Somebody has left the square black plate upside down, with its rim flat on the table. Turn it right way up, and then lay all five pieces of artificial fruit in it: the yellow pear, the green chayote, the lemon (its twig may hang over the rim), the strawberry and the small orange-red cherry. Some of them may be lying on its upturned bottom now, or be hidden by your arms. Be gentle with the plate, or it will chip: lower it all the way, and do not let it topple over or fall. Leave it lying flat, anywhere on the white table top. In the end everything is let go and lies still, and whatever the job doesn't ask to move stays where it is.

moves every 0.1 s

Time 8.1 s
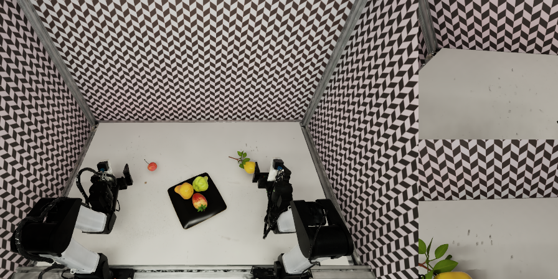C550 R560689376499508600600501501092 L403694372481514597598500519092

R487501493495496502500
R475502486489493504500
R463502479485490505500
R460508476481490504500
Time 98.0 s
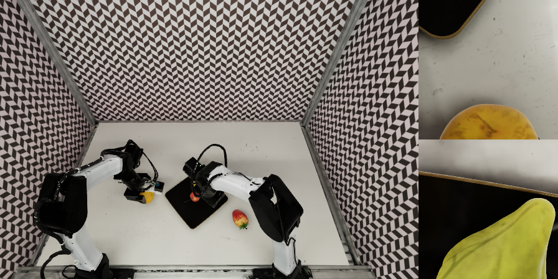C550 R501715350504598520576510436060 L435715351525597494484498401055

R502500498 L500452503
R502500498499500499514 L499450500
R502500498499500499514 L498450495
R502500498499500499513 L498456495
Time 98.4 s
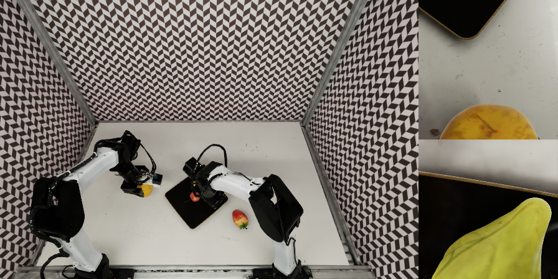C550 R501715350504598520576510436072 L436705352525597496484500401055

R502500498 L499465497
R501500499 L498477494
R501485499 L499484495
R501471499 L499485498
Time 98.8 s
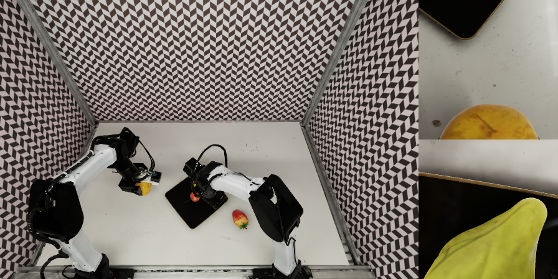C550 R502714349506598518576507436072 L435700351525597494484498401055

R505459496500495500520 L500485500
R508453493501490501520 L500485501
R516457487501483501510 L500486502
R519463484501478501500 L500490501
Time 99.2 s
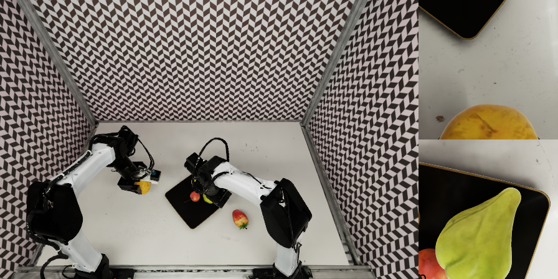C550 R504703347505598519582507443091 L435697351525597496484500401055

R521475481501474500500 L500495500
R524486479500473499500
R523492479499472499500
R522492481500471501500
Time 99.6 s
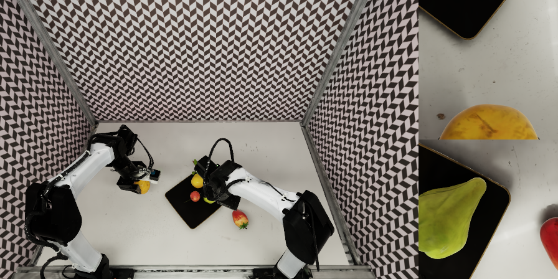C550 R513700340503598519593504465091 L435696351525597496484500401055

R520491482501471502500
R519491482502470502500
R516491483503470502500
R516492483504470502500
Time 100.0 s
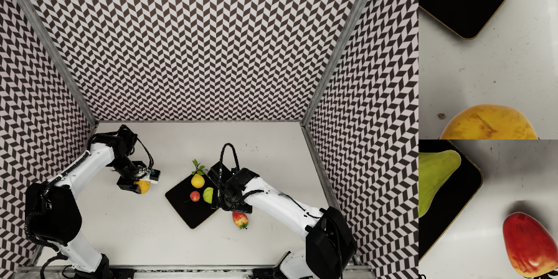C550 R521698334500598520600502491091 L435696351525597496484500401055

R516493484504470502500
R517494484504471502500
R509495490503478502500
R508497490503480502500
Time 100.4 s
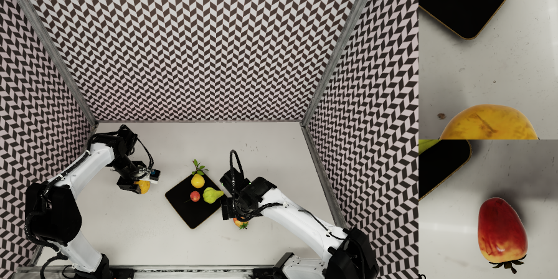C550 R528697329496598521599501515091 L435696351525597496484500401055

R506498491502481502500
R508499491502482502500
R504497494503485503500
R501500495503487503500
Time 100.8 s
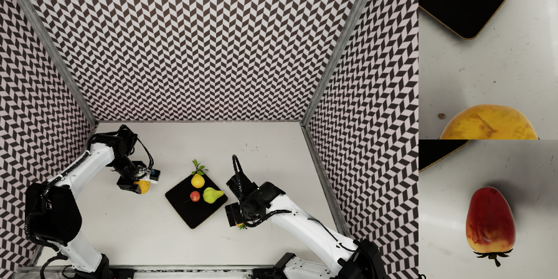C550 R531698326495597522596499528091 L435696351525597496484500401055

R500503496502488503500
R499504498502488503500
R498503500503489504500
R496503501504488504500
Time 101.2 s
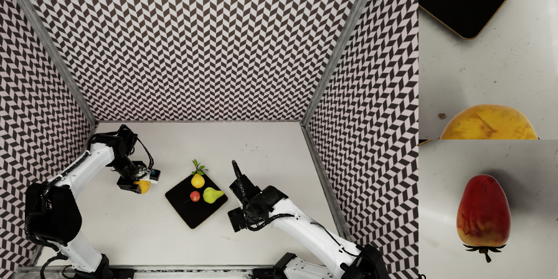C550 R534700324495598521593497537091 L435696351525597496484500401055

R495501502504490505500
R493499504504493505500
R492497505504495506500
R492496505504497506500
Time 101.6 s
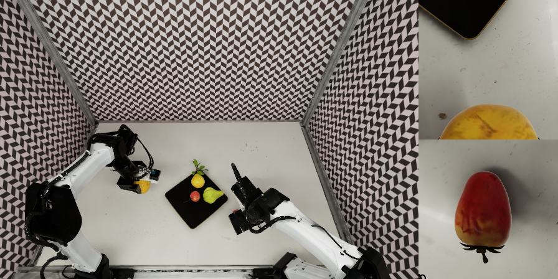C550 R534701323494598521590496544091 L435696351525597496484500401055

R492496504503498506500
R492496504503498506500
R493497504502499505500
R496498503501499503500
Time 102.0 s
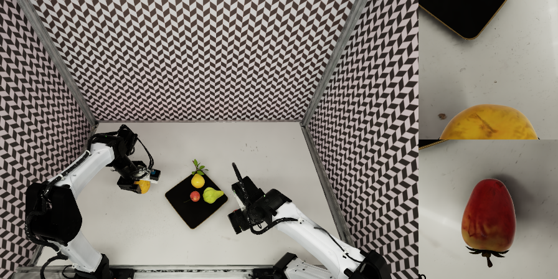C550 R533701324490597523589499545091 L435696351525597496484500401055

R498499501
hold
hold
hold
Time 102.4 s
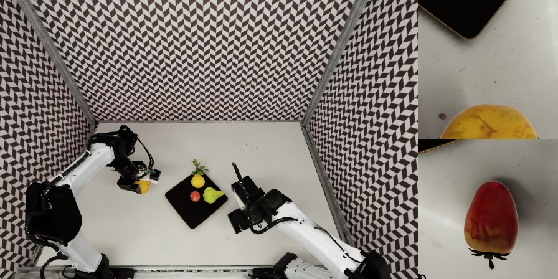C550 R532700324489597523589500545091 L435696351525597496484500401055

hold
R499507502500503500500 L514502500500499502490
R498514504500505500500 L529504500500497504490
R498517505500506500500 L532504501501496505490
R498518506500506499500 L532505502501494507490
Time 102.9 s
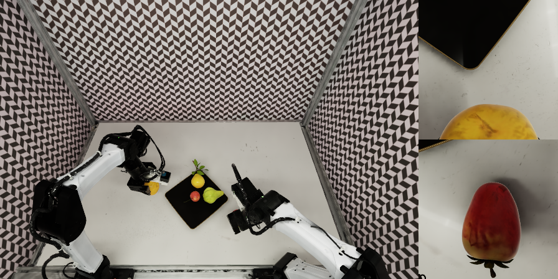C550 R532704324489597523590500543091 L446697350523597495482499402055

R497517508501506500500 L531505504502491508490
R497518508501506500500 L535505506502490509490
R498514507501506500500 L526504505502492507490
R498514507501504499500 L525507506502491507490
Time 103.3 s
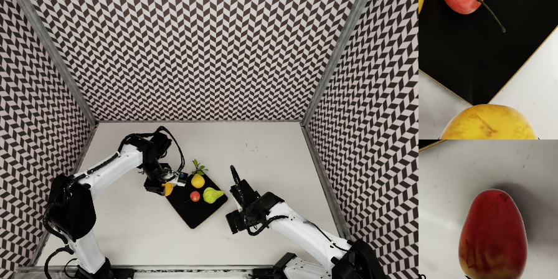C550 R531709326489597523592501540091 L458699351518598496486499401055

R498514508502503499500 L526510505502491508490
R499518508501503499500 L532513506503491508490
R500515507501502499500 L526511504503493507490
R499515508 L516520505503493505490
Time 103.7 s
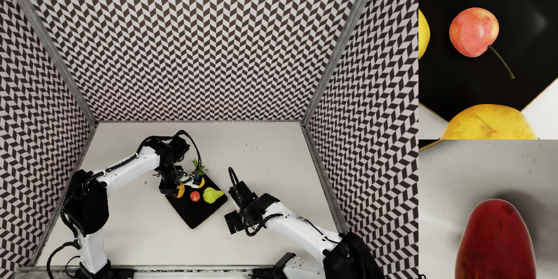C550 R530713327489597523592501539091 L469702350512599497490498400055

R498516508 L510529507503494503490
R499516507 L507531508503495502490
R500511506 L502536504502497503490
R500505505 L500536502502498502490
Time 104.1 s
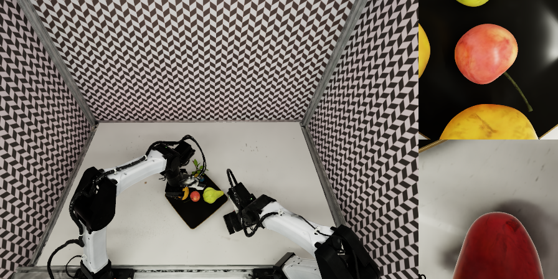C550 R530717328489597523592501539091 L472710352512599498494499400055

R501502504 L497525503502499502490
R502502502 L496515504
R503503501 L497508504
R503503501 L495505502
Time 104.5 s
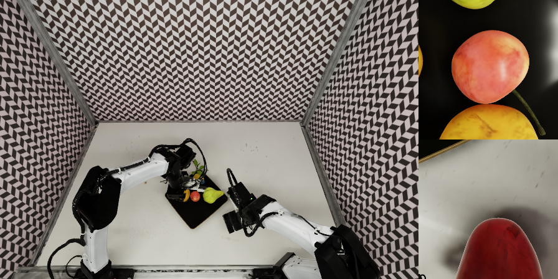C550 R529717329488596524592502539091 L472715352512599499495500400055

R503503501500502498460 L494505501
R503502500500502498460 L494505500
R502501500500501498460 L495503499
R502501500500501499460 L497502500
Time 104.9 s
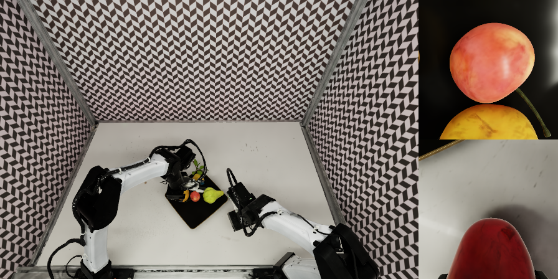C550 R530718329489597524592501538053 L471716352510599500495500400055

R502501500500501499460 L498501500
R502501500500501499460
R501501500500500499460
hold
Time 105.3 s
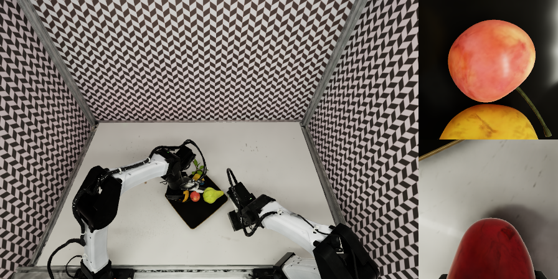C550 R530718329489597524593501538052 L471716352510600500495501400055

hold
R502489500 L500500499500500500514
R502478500 L500500499500500500514
R501463500 L500500499500500500513
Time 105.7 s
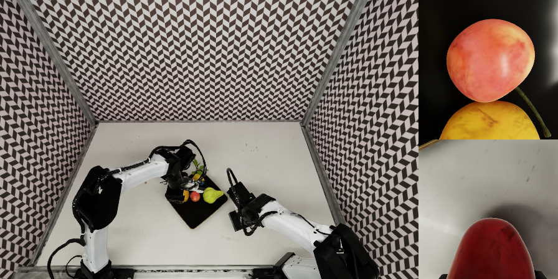C550 R531716328492597523593499537052 L471716352510600500495500400067

R497450502
R496457501
R498457496 L500486500
R501456492 L499473500
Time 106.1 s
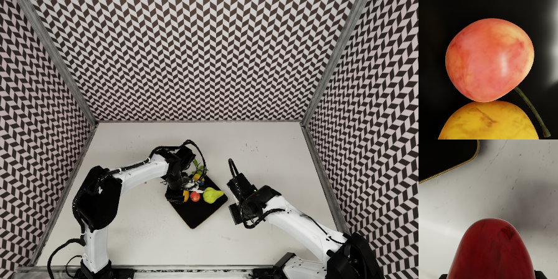C550 R530704330492597525593498537052 L471716352509600499495500400068

R500463494 L492460501500500500524
R499473495 L486450502501500499524
R500488492 L482450500501500499512
R499492493 L471456499
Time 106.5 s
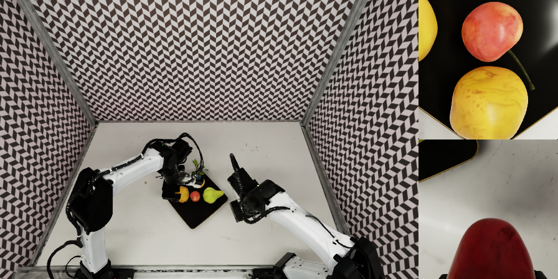C550 R531698330493597524593498537052 L468707353509600499497500400091

R497491496 L464463498
R496491498501499503490 L460469497
R496491499501499504490 L457473496500504499500
R495492500501499504490 L456478493500504499500
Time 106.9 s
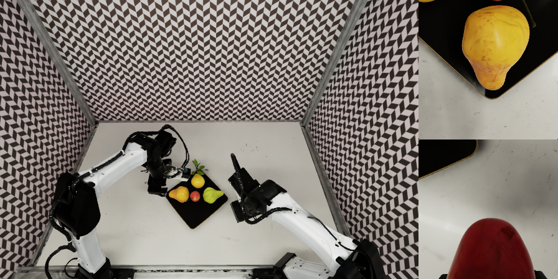C550 R531697329493597525593498537052 L455698354509600501500501400091

R496495500 L456481491499505499500
R497499499 L458482492499505499500
R498501499 L463482493499506499500
L468484492499506499500
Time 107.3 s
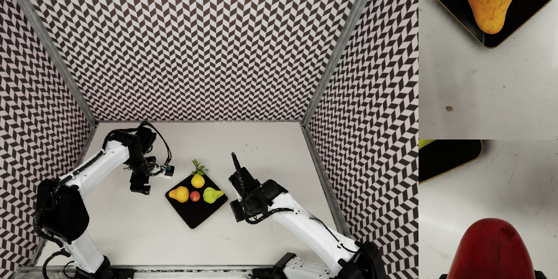C550 R530696329491597524593500537052 L441694354508600501500501400091

L474486491499506498500
L479488491499505498500
L484489491499505498500
L487489492499504498500
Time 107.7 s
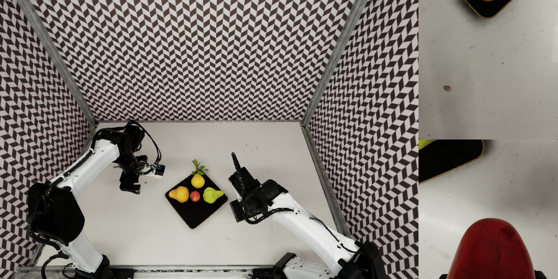C550 R530696329490597524593500537052 L434692353508600501499501400091

L490490492499504498500
L491490493499504498500
L492489493500503498500
L492489493500503498500
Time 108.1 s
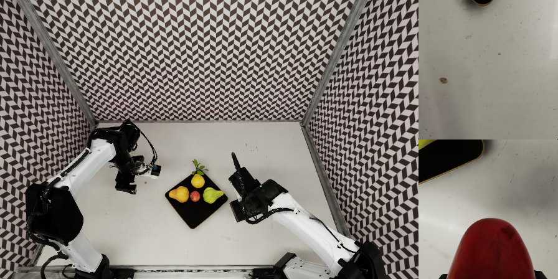C550 R530696329490597524593500537052 L431692353508600499498500400091

L492488494501503498500
L495489494500503498500
L497490494500503498500
L500491494500503498500
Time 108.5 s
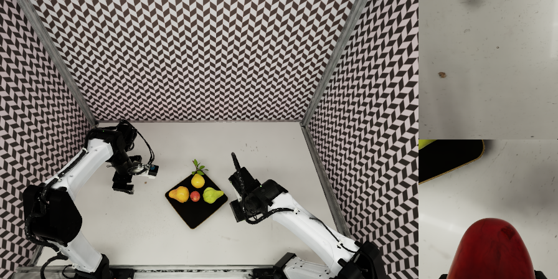C550 R530696329490597524593500537052 L429691352508600499497499400091

L500491495501502497500
L500491496501502497500
L500491496501502497500
L501493496
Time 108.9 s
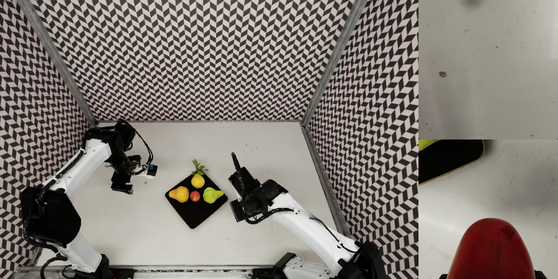C550 R530696329490596525593500537052 L429690352509600500496500400091

L501495497
L501498499
hold
hold
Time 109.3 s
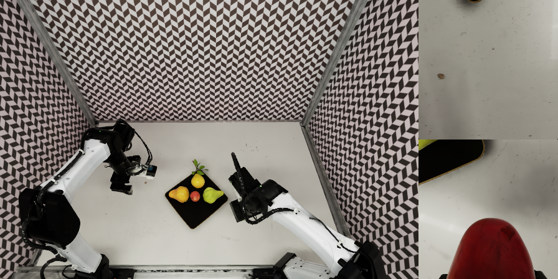C550 R530696329490596524593500537052 L429689351511599499495500400091

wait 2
R486501502499505499490
R471502505499510499490
R468501506499511500490
R465497512502515501490
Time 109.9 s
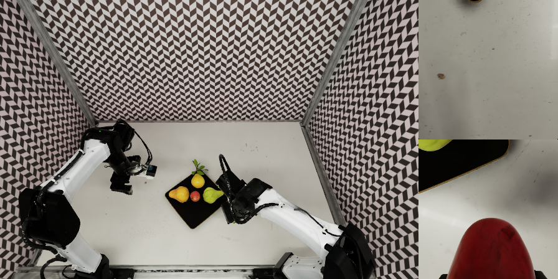C550 R522699328493598520594500535052 L429689351511599499495500400091

R464494514503519501490
R458495515503520501490
R469496512503516501490
R471497512503518501490
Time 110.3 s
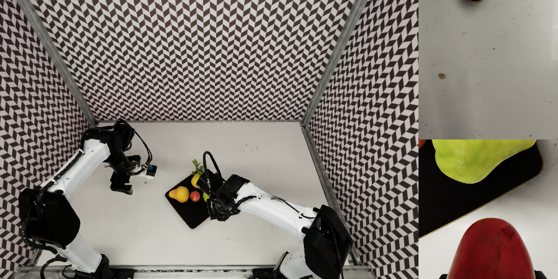C550 R511699330495598520598500522052 L429689351511599500495500400091

R469496512502519500490
R459497513501519499490
R471498509501515499490
R475503507501515498490
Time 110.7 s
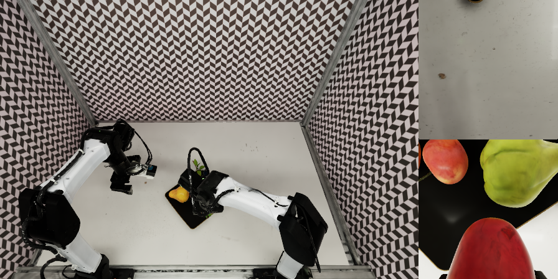C550 R498700333496598520600502509052 L429689351511599500495500400091

R475506506501516497490
R465509509501516497490
R471522508501512497490
R481531506502509498490
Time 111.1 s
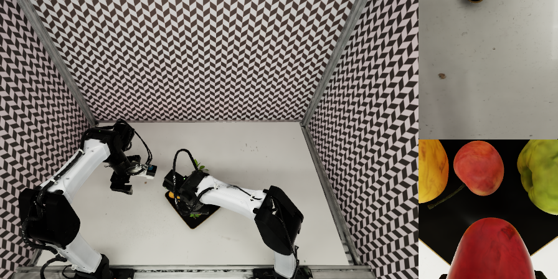C550 R488705334500598519600501498052 L429689351511599500495500400091

R492526505502506498490
R497526505503504498490
R499526504503503499490
R501520503503502498490
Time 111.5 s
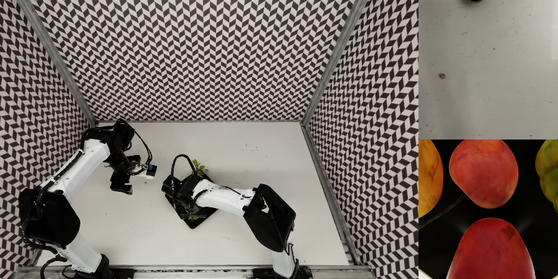C550 R486713334500598519600501495052 L429689351511599500495500400091

R501513503502502498490
R500505504502502498490
R501503503502502498490
R502503502502502497490
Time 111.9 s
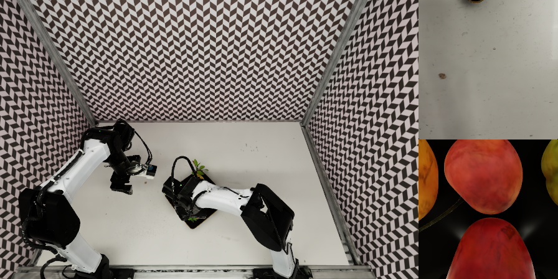C550 R486715334500598519600501495052 L429689351511599500495500400091

R503503502502502497490
R503503502502501497490
R502501501
R501500501501500499514
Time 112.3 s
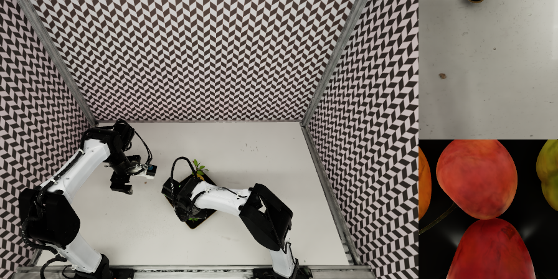C550 R486716335502598521600499494052 L429689351511599500495500400091

R500499501500500500514
R499500501500500500513
hold
hold
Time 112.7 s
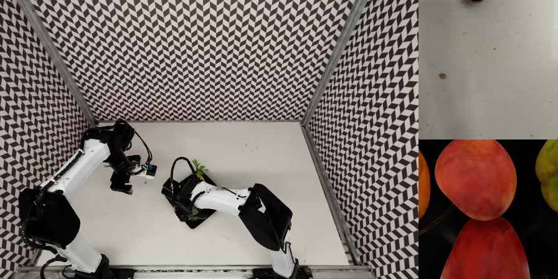C550 R487716335502598521600499494065 L429689351511599500495500400091

hold
R499498500
R499498500
R499486500
R500473500
R506457501500500500527
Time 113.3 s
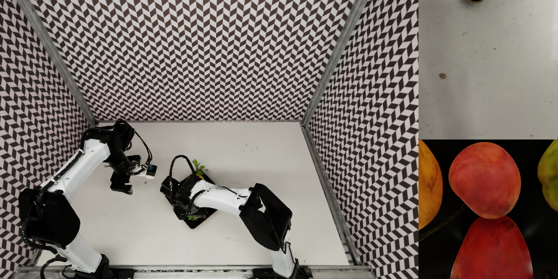C550 R485712336502598522600500493071 L429689351511599500495500400091

R514447500500500500527
R529441501499500500514
R540438503
R551444505
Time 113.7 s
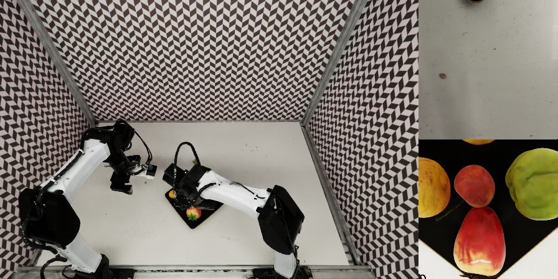C550 R491696338501597523600501492091 L429689351511599500495500400091

R554450504498498498500
R549460500498497498500
R542465499497496498500
R527476496497496499500
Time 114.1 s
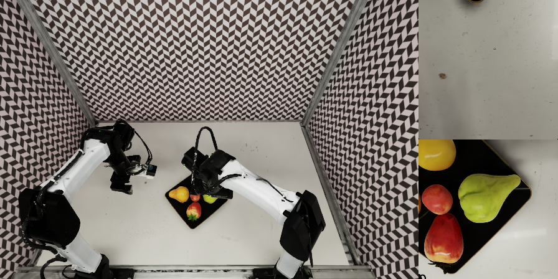C550 R505684342503597523600499490091 L429689351511599500495500400091

R515485494498496500500
R506492492498496501500
R504494492498497501500
R503494493498498502500
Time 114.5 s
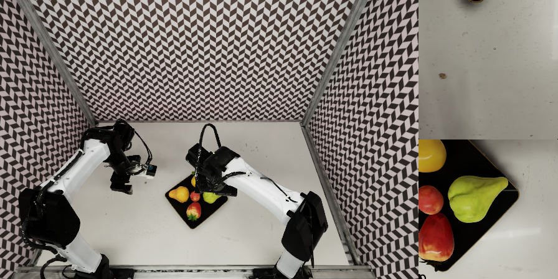C550 R507683342504597522600498492091 L429689351511599500495500400091

R502494493499498502500
R501494495499498502500
R501496496
R501500498
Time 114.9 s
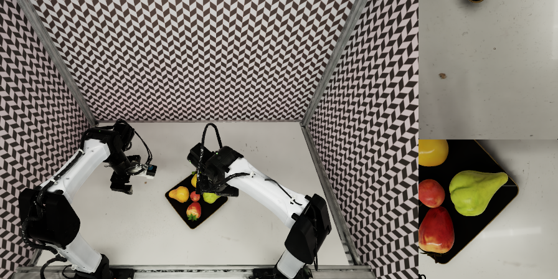C550 R508681341502598522600499494091 L429689351511599500495500400091

hold
hold
hold
hold
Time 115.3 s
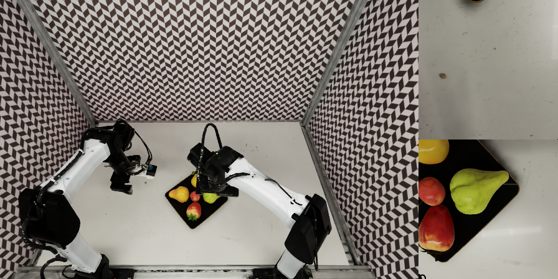C550 R508681340502598521600499494091 L429689351511599500495500400091

hold
hold
hold
hold
